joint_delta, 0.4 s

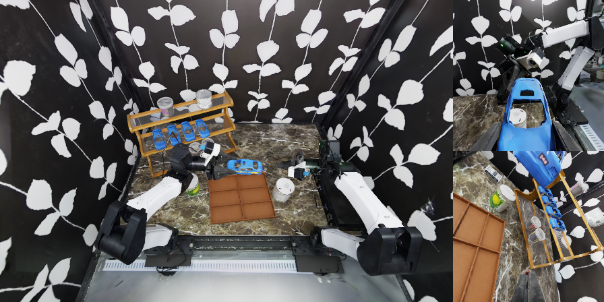R joints 4 65 50 -33 -68 -94, 246 -139 259, 23 93 -28, 69 5 72, 2. L joints -22 71 37 45 74 -9, 209 49 311, -10 -99 6, -100 10 -2, 50. Camera -158 75 873, 61 0 -79, 1 -100 1

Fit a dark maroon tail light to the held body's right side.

R523472490699344268498 L500500500500500500457
